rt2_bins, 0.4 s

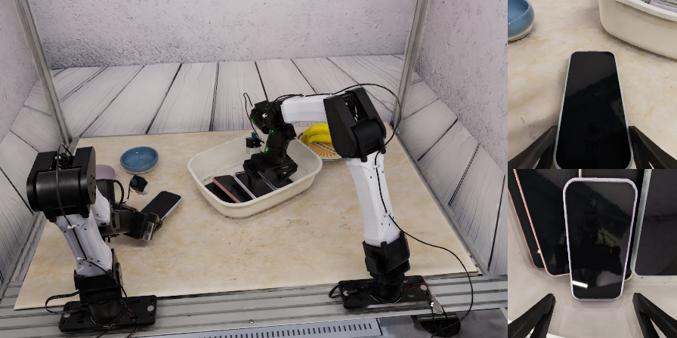R 356 -74 75, 2 21 -98, 45 -87 -17, 86. L 285 255 33, 68 -41 -61, -50 -86 2, 75. Camera -614 38 865, 79 -6 -60, -9 -100 -1

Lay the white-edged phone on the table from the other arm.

0 126 128 119 124 133 128 0 128 128 121 126 125 127 155
